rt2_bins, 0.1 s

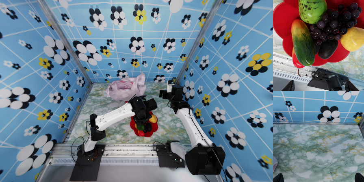R 396 -304 254, 86 1 -50, 1 -100 0, 92. L 166 -102 190, 0 -17 -99, 51 -85 14, 69. Camera -47 -53 799, 64 0 -77, 0 -100 0

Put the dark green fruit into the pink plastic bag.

0 128 128 128 128 128 128 0 128 128 128 128 127 128 61
